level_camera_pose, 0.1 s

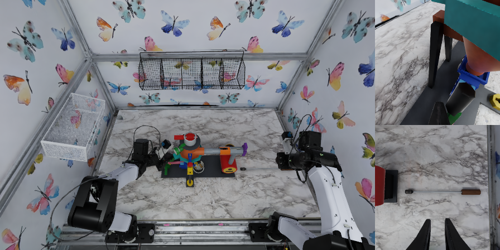R 404 690 362, 0 88 48, 100 0 1, 22. L -82 778 431, 74 50 44, 52 -1 -86, 0. Camera 881, 0 77 63, 100 0 0
R601673341500588548600500501022 L479694358574550544552499414000

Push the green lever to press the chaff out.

R601673341499588548600500501022 L480695358574550544552499414000
